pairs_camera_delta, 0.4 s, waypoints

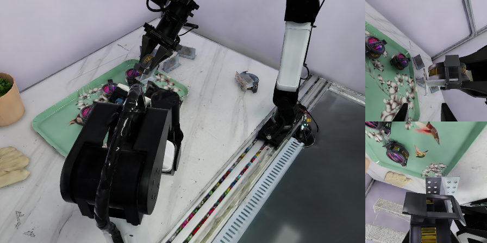R -94 -157 743, -54 81 23, 81 57 -11, 28. L -91 -82 717, -35 -63 69, 52 -74 -42, 29. Camera 648, 1 -66 -75

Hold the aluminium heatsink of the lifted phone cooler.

R: position x=-13 y=-11 z=-9 rotation rx=+0.1 ry=-3.6 rz=+1.8 grip=-28 | L: position x=+0 y=+0 z=+0 rotation rx=+0.8 ry=-0.2 rz=-0.3 grip=+1
